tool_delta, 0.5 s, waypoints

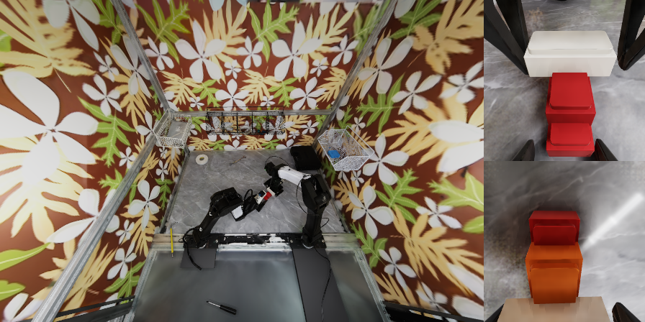R 194 874 436, -4 100 -7, 64 -3 -77, 78. L 136 910 402, 73 37 58, 62 1 -78, 47. Camera 922, -1 77 64, 100 2 0

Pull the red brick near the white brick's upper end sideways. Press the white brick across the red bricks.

R503494488505501500501 L509502504498504500501
